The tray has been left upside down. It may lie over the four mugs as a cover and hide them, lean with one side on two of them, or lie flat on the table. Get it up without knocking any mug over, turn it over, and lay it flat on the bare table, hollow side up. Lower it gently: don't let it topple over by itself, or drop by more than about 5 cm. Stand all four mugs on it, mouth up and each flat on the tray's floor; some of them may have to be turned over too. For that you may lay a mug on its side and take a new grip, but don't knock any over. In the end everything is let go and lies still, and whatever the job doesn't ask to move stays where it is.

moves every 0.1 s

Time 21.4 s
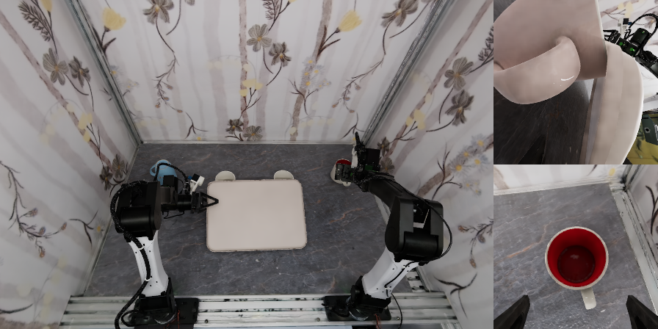C551 R610698403512572568599500484095 L474709372597521511523407472054

L503487505509501501500
L503487505509501501500
L502488504508501501500
L501492504507501501500
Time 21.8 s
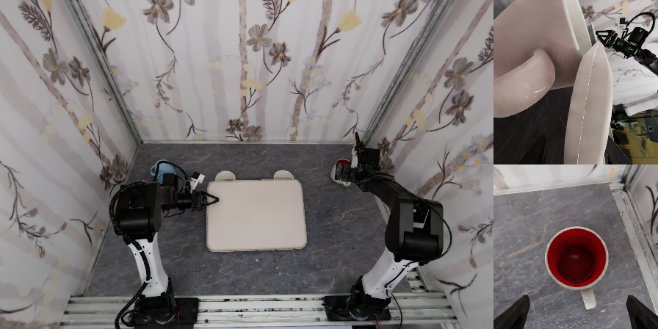C551 R610698403512572568599500484095 L475706373597520511523408467054

L500496502504500500500
hold
hold
hold
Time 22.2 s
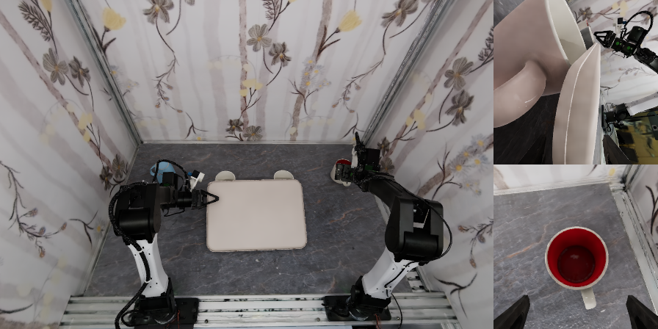C551 R610698403512572568599500484095 L475705374597520512523410464054

L500501498
L500501498
L501495496499500500460
L501489494500500500460
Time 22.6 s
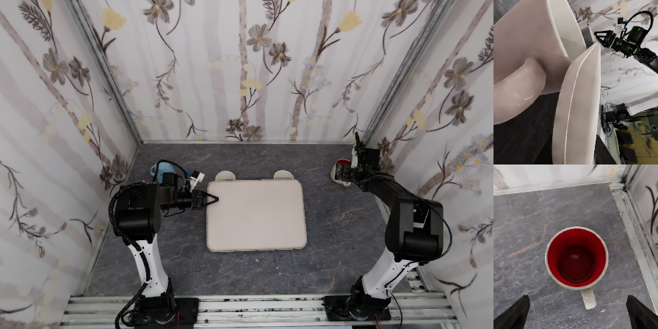C551 R610698403512572568599500484095 L475704373598518511521409463028

L502480490502500499466
L501483490501499503480
L500485490502497507484
L501485490503497509486
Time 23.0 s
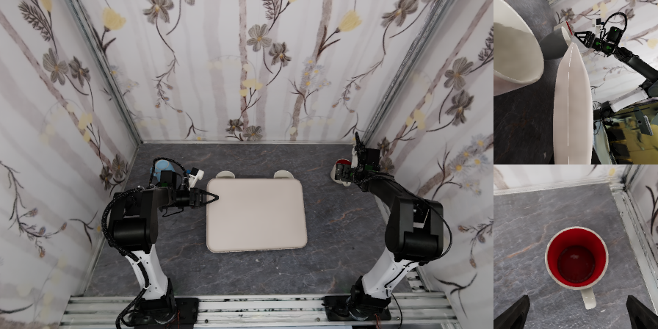C551 R610698403512572568599500484095 L476693368599511509514409462015

L503479487505497508486
L504475486507497507487
L506473483507498505490
L508470482507499503490
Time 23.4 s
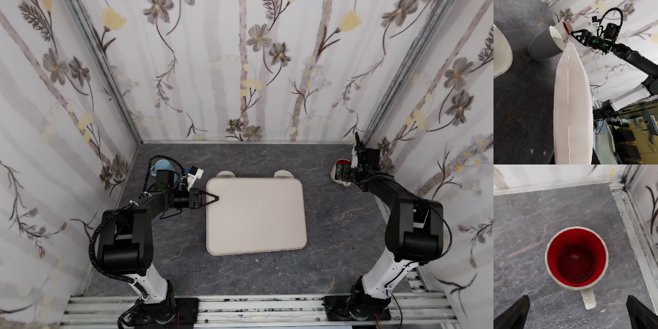C551 R610698403512572568599500484095 L478684362598517512520413456014

L510467480506500502490
L511464478506500500490
L513463478505500500490
L515462478504501499490
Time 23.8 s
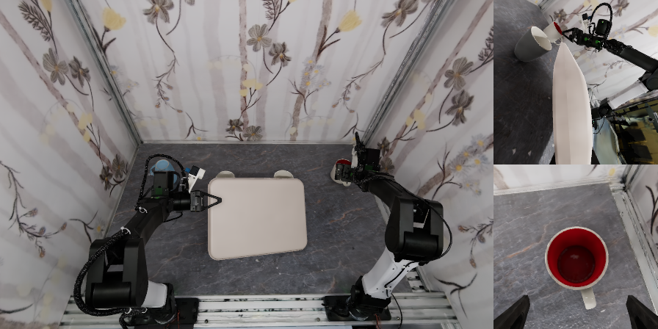C551 R610698403512572568599500484095 L481674354597518514523416450013

L516461482
L515462484
L512462489501499499490
L510460493
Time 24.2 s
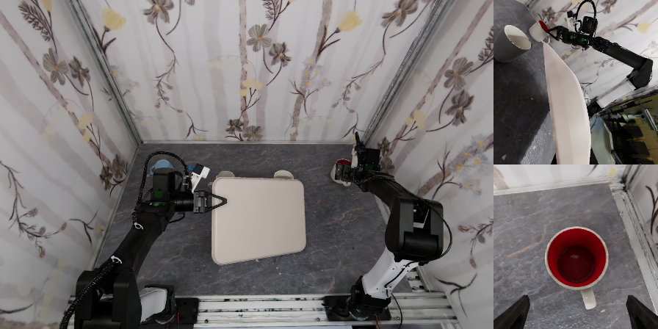C551 R610698403512572568599500484095 L486663347598518512521417449012

L507459499505499500490
L506454502509501500490
L505453503515504499490
L504457500520506499490
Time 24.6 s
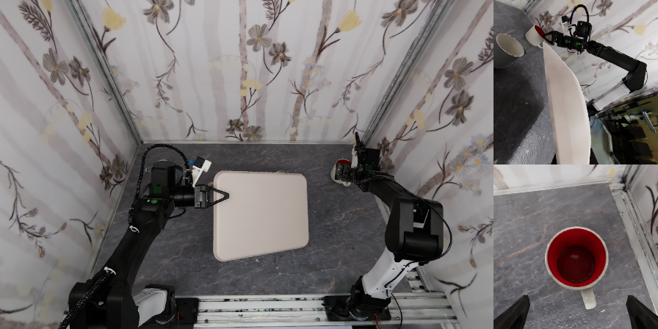C551 R610698403512572568599500484095 L488654347597518513522419446012

L504464496525508499490
L505468493529510498490
L506468490532512498490
L506466486535513497490
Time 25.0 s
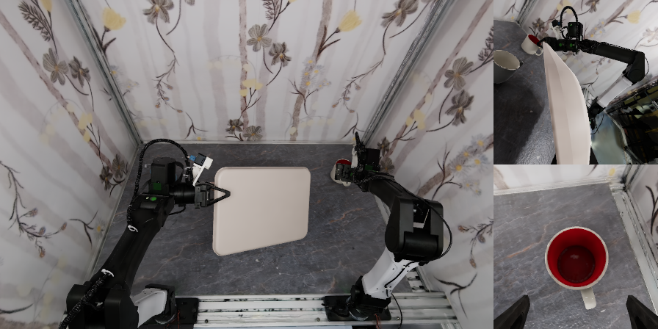C551 R610698403512572568599500484095 L489650346598518511520431431012

L506463483537514497490
L505464479538514496490
L504466476539514496490
L504468473539513496490
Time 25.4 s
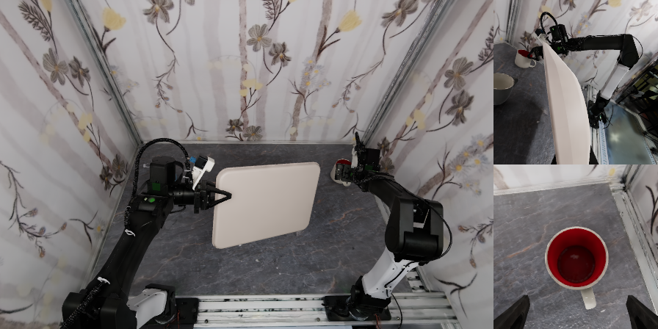C551 R610698403512572568599500484095 L490647342599516507514449415012

L504473471539513497490
L504478470538512498490
L504485470537511499490
L504491470537510499490
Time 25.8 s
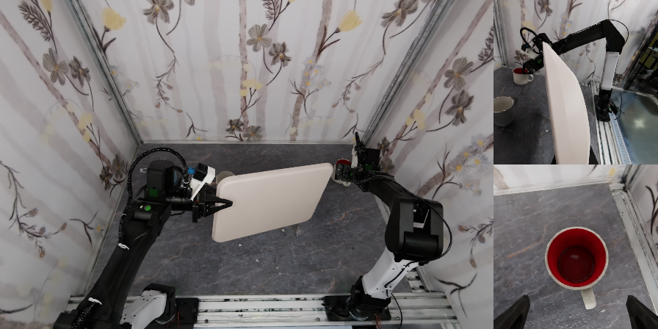C551 R610698403512572568599500484095 L491642333599514503505481402012

L505499471536509500490
L505505473536508501490
L507511479535507503490
L508514483536506504490
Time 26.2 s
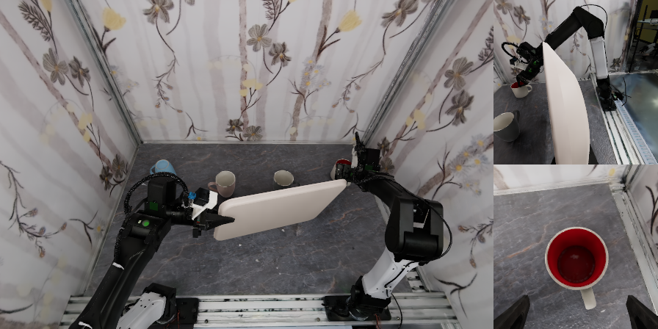C551 R610698403512572568599500484095 L493646322599517498496509400012

L509518487536506504490
L510521490537505504490
L512522494537505504490
L514522498538505504490
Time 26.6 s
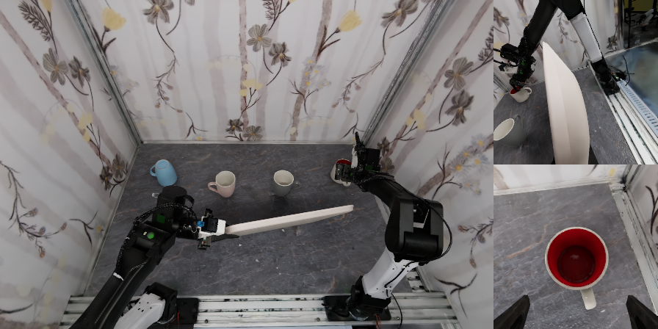C551 R610698403512572568599500484095 L496657316597525495487531406012

L516519503540506503490
L517518507542506502490
L518517510543506501490
L520517513544506500490
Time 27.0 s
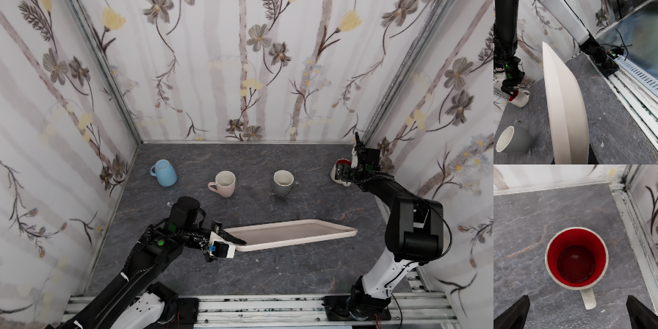C551 R610698403512572568599500484095 L500668313594533494477549416012

L522516517544505499490
L525515520544505498490
L527514523544504498490
L528512525545504497490
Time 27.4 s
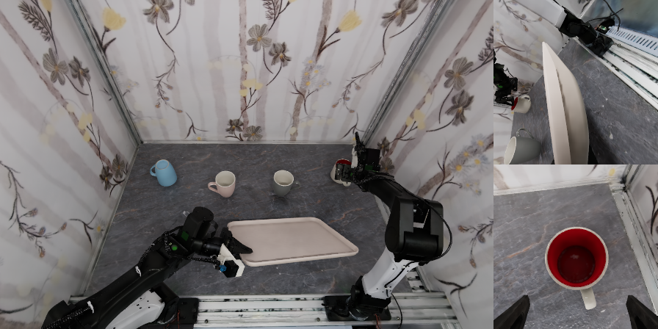C551 R610698403512572568599500484095 L505683313590542496465569437012

L529509528546504496490
L530510530545503496490
L530510531543502496490
L530510532541501495490
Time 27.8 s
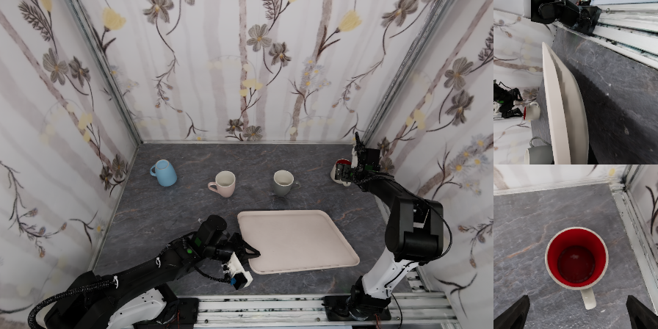C551 R610698403512572568599500484095 L512696315588547502456583464012

L527508530536500495490
L524506529532499494490
L519504525525498494490
L516504522520497493490
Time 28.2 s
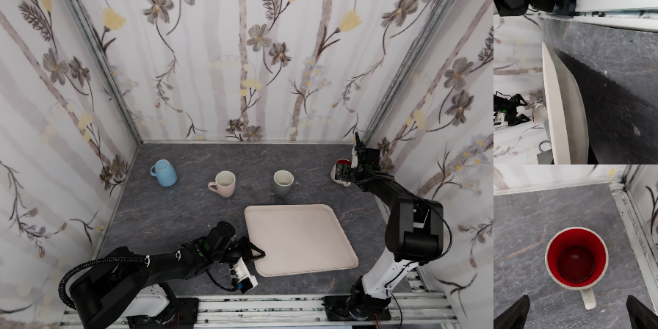C551 R610698403512572568599500484095 L516705319587548509453587484012

L512496519515497493490
L510496516512497493490
L508497514509497494490
L507499513508497494490
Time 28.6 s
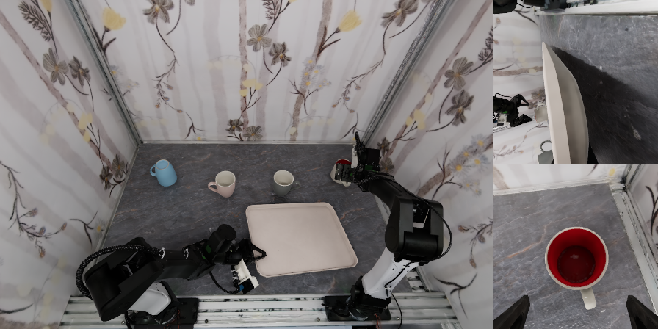C551 R610698403512572568599500484095 L517708320588547512454588489012

L507496512507497495490
L506497511506497495490
L505498510505497496490
L505500510505497496490
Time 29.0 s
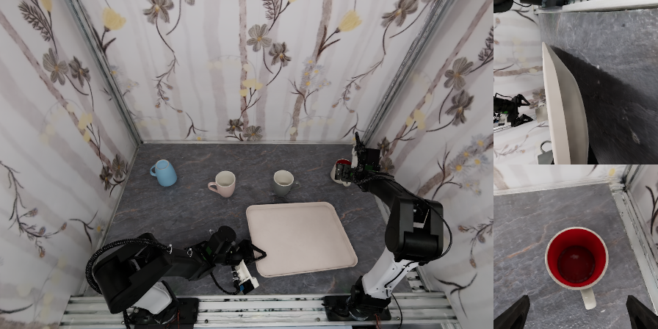C551 R610698403512572568599500484095 L518711321588546513455589491012

L504501510504497497490
L504502509503497497490
L503502509503497497490
L503501508503497498490
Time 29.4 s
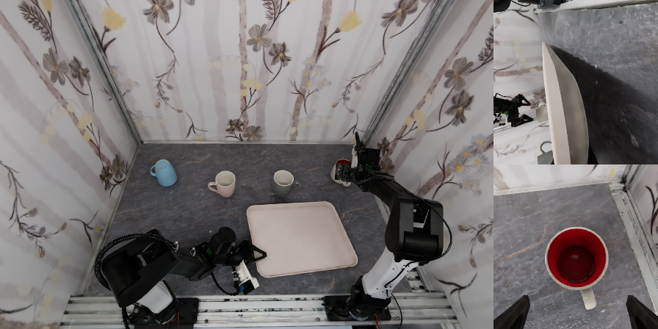C551 R610698403512572568599500484095 L518712321589544513456590492012

L502499508502497498490
L502498508502497498490
L502498508502497498490
L502498508502497498490
L502498508502497498490
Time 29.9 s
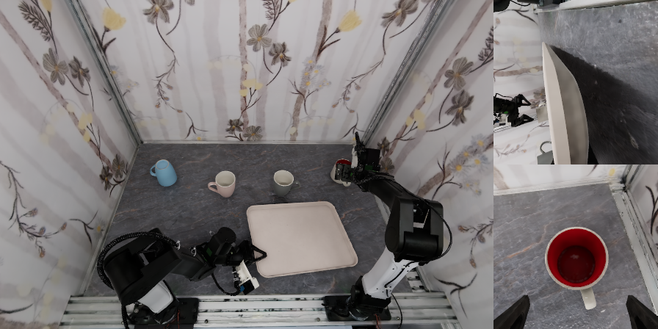C551 R610698403512572568599500484095 L518712321589544513457590492012

L502497507502497498490
L502497506502497499490
L501496505
L501496504
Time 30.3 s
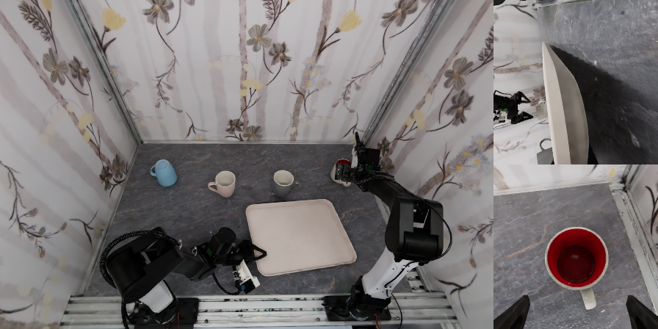C551 R610698403512572568599500484095 L518713322588544516457590492012

L501496502
L502496501
L502496500
L502497500
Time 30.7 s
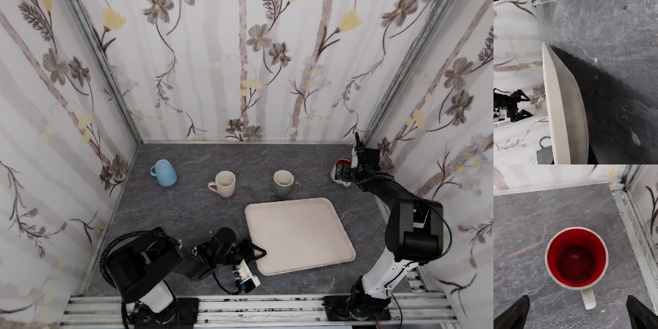C551 R610698403512572568599500484095 L518713323588544517457590491012

L502497500
L502497500
L502497500
L502497500
L502497500
L502497500
L502497500
R501505505 L503501500500501502536
R502509510 L504505500499501506536
R503516517 L504511501497501512526
R504518522 L501519500495499518500
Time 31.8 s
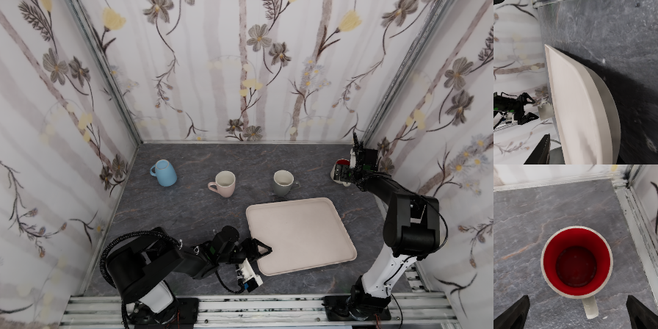C551 R610702405512573567599500484095 L521711323588544516456590494046

R504519526 L495523499493499521500
R505519528 L488527496493498523500
R505519529 L480527495493498521500
R505519529 L475525493493498519500
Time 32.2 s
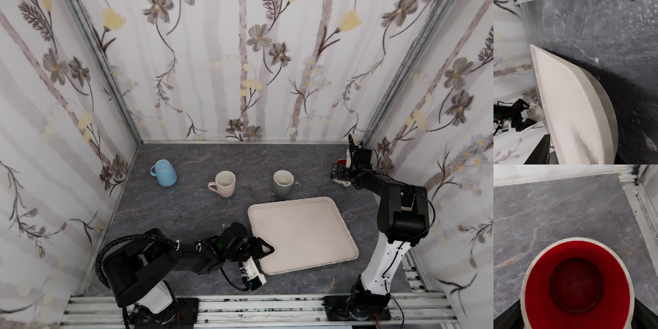C551 R611711413512574566599499484095 L521713324581556515444583492046

R504511520 L470521492494499515500
R502502512 L467517492494499512500
R501496505 L463514491493498509500
R501494505 L458514488490496508500
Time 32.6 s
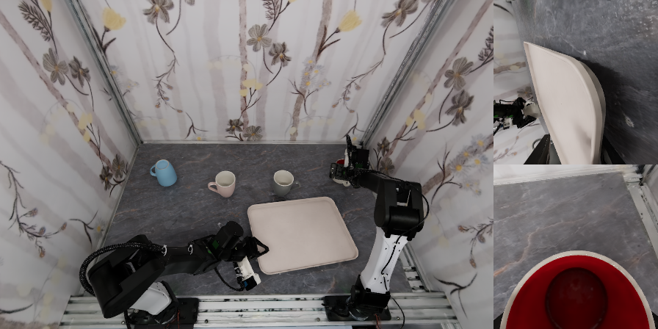C551 R612714416512573567599499484095 L516712324579559518442581491046

R501495504 L458513487486494508500
R501495503 L461509488483492507500
R501497502 L464509494478488508500
L464514496473485510500
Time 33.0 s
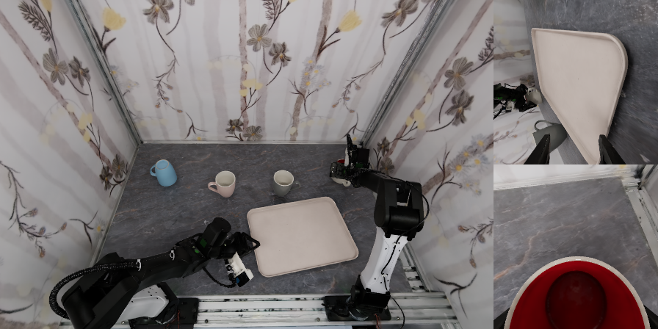C551 R612713417512573568599499483095 L508706327579557522445582483046

L467516503470482511500
L473511510470479510500
L476509515471478509500
L476511516471477509500
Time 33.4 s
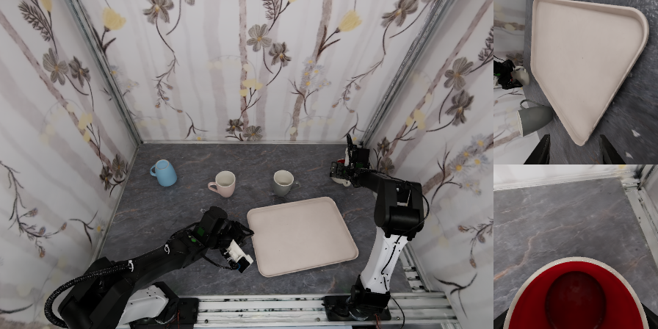C551 R612713417512572568599499483095 L504702335574562527450577460046

L474515517470476510500
L473516517470475510500
L473515517471474510500
L473514517471474510500
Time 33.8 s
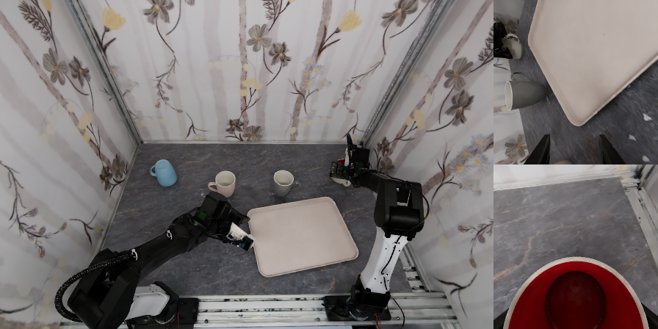C551 R612713417512572568599499483095 L501699345567567532460568438046

L473514517471474510500
L472514517471474510500
L472514516471474510500
L471515514470474510500
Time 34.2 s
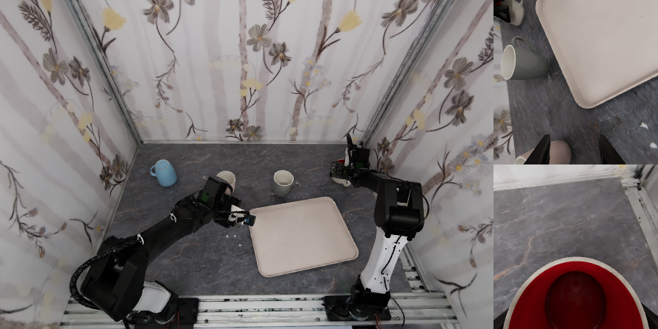C551 R612713417512572568599499483095 L499695357558573535475557421046

L471515513470473509500
L471515512470473509500
L471515511470473509500
L471514510470473509500
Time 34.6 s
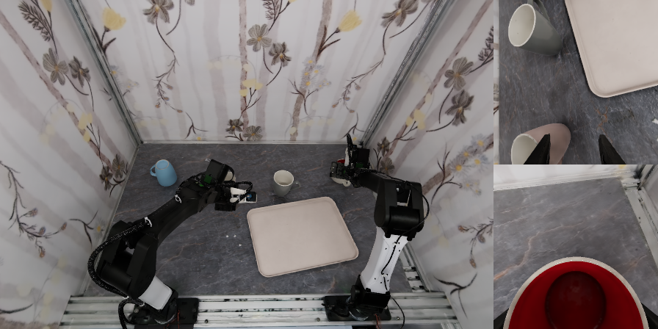C551 R612713417512572568599499483095 L496691368549579535494543410046

L471515509470473509500
L471515507469473509500
L471515506469473509500
L471515504469473509500
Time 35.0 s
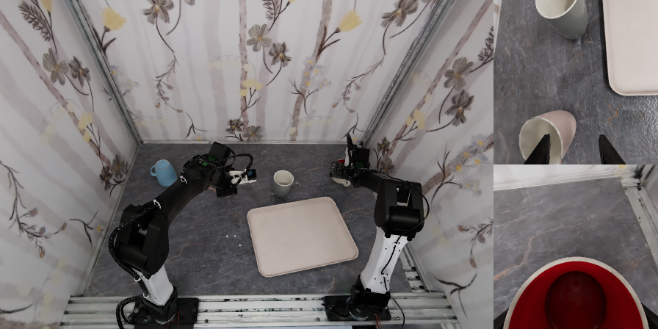C551 R612713417512572568599499483095 L493688379541585533516529406046

L473518493473480509500
L474520490474481508500
L475520488474482508500
L476518492475482508500
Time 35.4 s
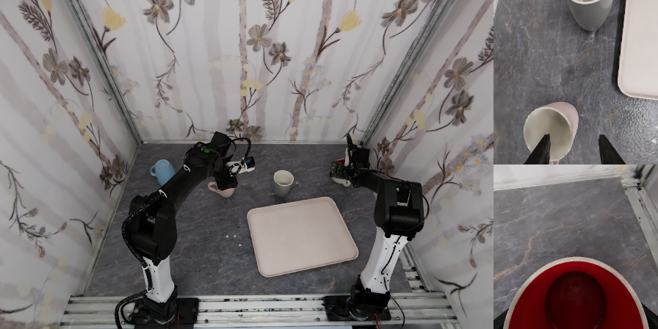C551 R612713417512572568599499483095 L491687384535589529530518406046

L478518489479486508500
L478519485479487508500
L478519483479488508500
L479518487480489507500
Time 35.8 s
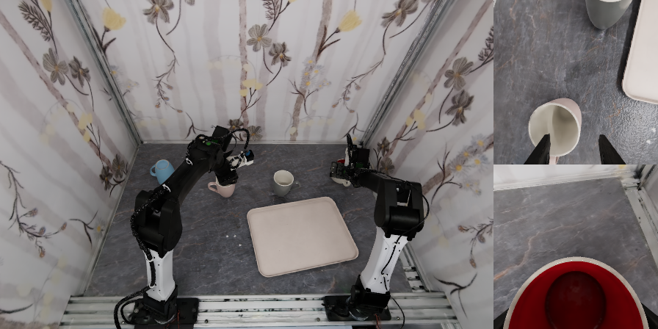C551 R612713417512572568599499483095 L490686387532591526539513409046

L479518487481489507500
L479519486480489507500
L480518486480489507500
L481518484482491507500
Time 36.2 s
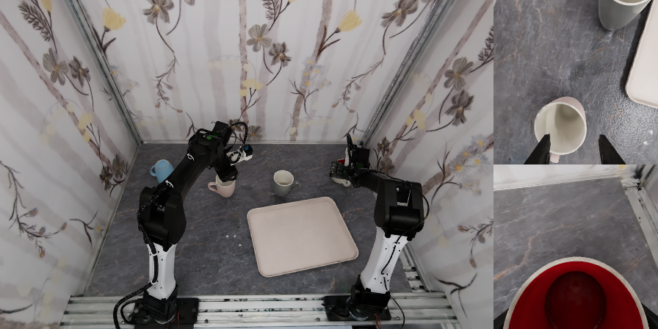C551 R612713417512572568599499483095 L489685390530592524546509411046

L481519480483493507500
L481520478484495507500
L482519479485496506500
L483519480486496506500
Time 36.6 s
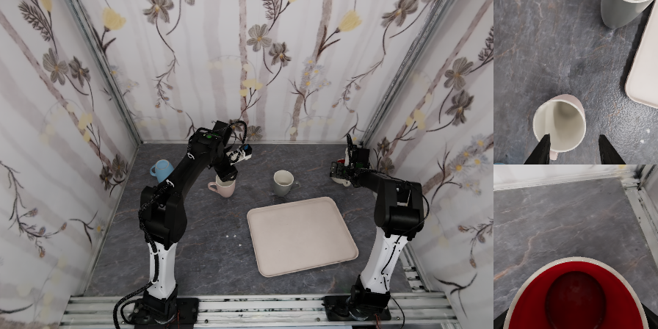C551 R612713417512572568599499483095 L488686389529593523548507412046

L483518481486496506500
L485517482487497506500
L489514483489498505500
L493508485492499504500
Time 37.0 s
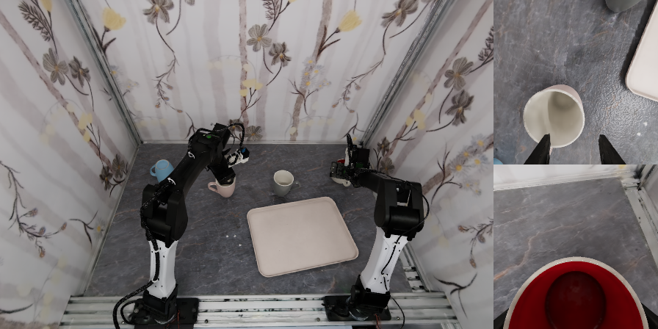C551 R612713417512572568599499483095 L485690387524596516550502413046

L496502488495500502500
L498500492497500501500
L499499496
L500498498
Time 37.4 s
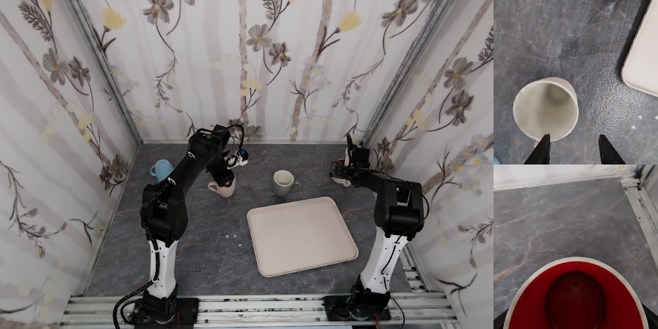C551 R612713417512572568599499483095 L484691385522597512550499414046

L501498500
L501498501
L501498501
L501498501
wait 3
L501498500
hold
R500500500500500500460
R500500500500500500460
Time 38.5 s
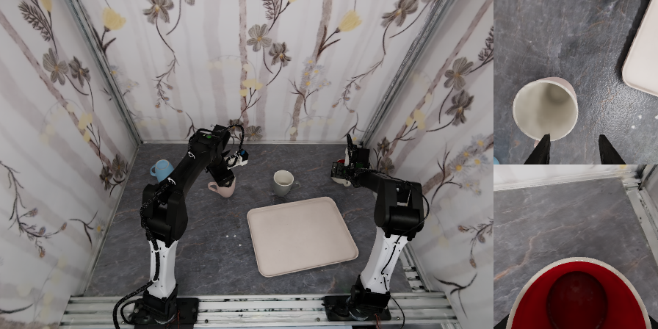C551 R612713417511572568599500484084 L484691385522597512550499414046

R500500500500500500460
R500500500500500500460
R500500500500500500460
R500492500 L503505501
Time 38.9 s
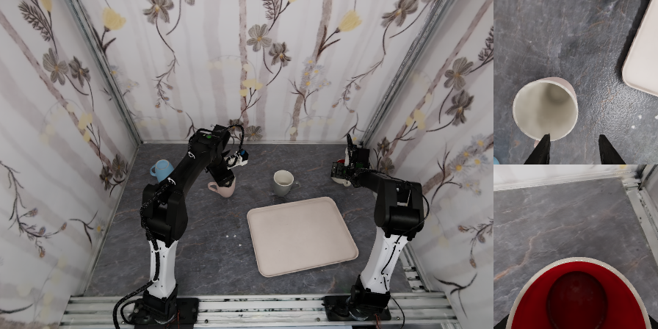C551 R612713417511572568599500484084 L484691385522597512550499414046

R500483500 L505512502
R499472498 L506523503
R498462495500502500490 L507533503
R496455489501504500490 L508538504
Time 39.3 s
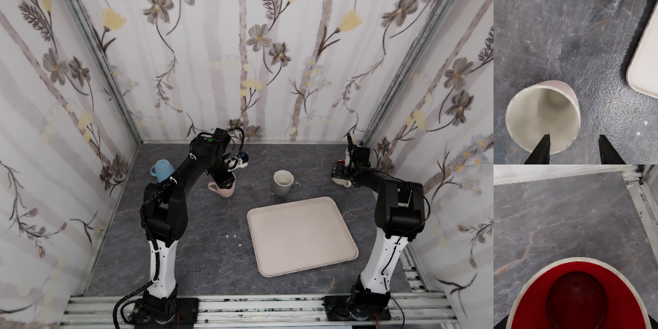C551 R612713415511576564599500483084 L484696386523597513551499414046

R494448487504506499490 L510541505
R492447483507510498490 L508533505
R488453477508512498490 L505524504
R484465468507513498490 L503518503
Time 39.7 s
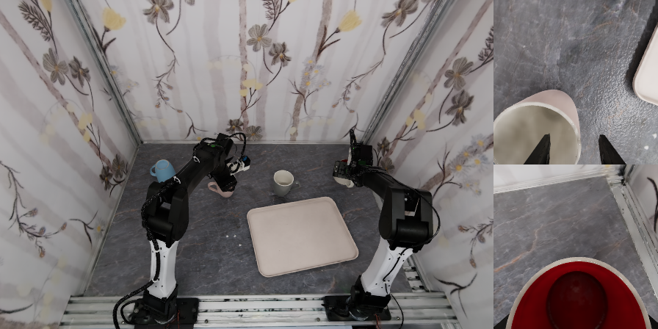C551 R609703407517575564597498476084 L487700387524596515551501414046

R484473464505514499490 L501517501497500502500
R486475463505515499490 L500518498496500502500
R488473465506516498490 L500518498496500502500
R489471465507515498490 L500515498497500502500
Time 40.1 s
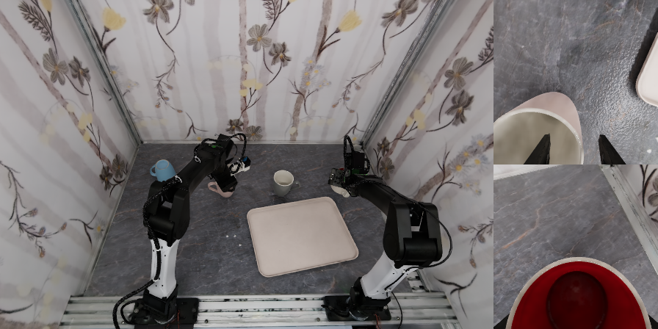C551 R603701394525576560594497466084 L487703387524596514551500414046

R489472465507515498490 L500510498
R489475463507514498490 L500505498
R490477462506514498490 L499502499
R490480461505513498490
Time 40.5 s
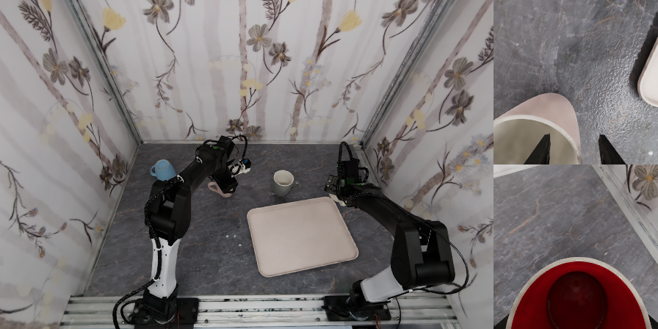C551 R597697382530575559590497457084 L487705387523597513551499414046

R490481461505513498490
R491483460505512498490
R491485458504512498490
R492487458504511498490
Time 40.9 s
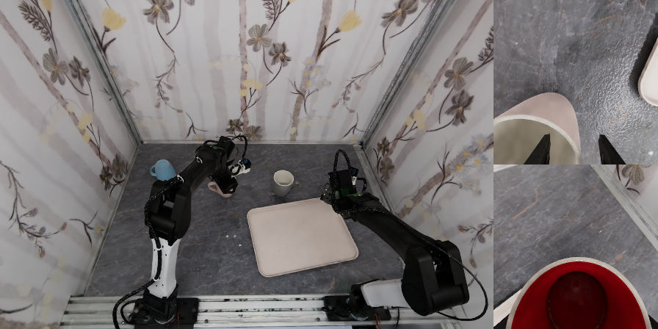C551 R591695369534574558588498452084 L487705387523597513551499414046

R493489457503511498490
R494492456503510497490
R495495456503509497490
R497498456503508497490
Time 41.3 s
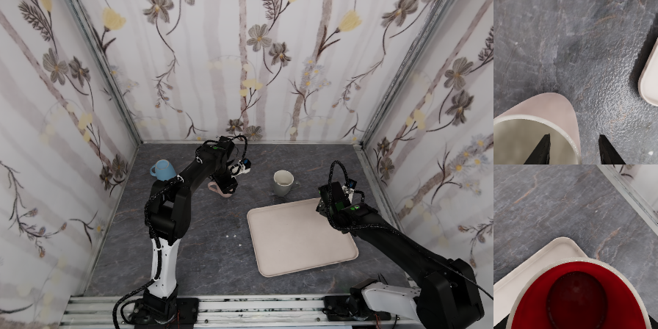C551 R584695356534575557586499449084 L487705387523597513551499414046

R499500456503508496490
R501504458503508496490
R502508461504508496490
R506514467504508496490
